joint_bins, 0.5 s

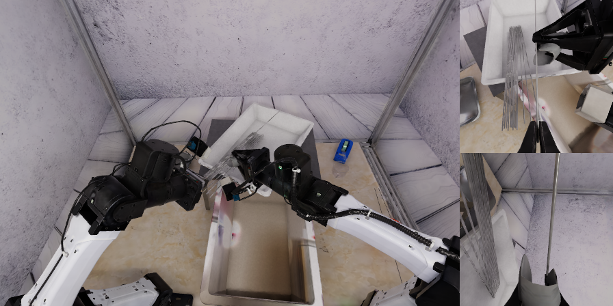R joints 54 87 80 -4 2 -90, 299 82 376, 63 75 -17, 10 14 99, 21. L joints -35 60 92 -71 1 0, 206 161 381, 63 -45 -63, -58 -81 1, 2. Camera -150 43 883, 67 9 -74, 9 -100 -4

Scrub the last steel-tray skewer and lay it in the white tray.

128 128 127 128 128 128 48 135 128 128 128 130 129 0
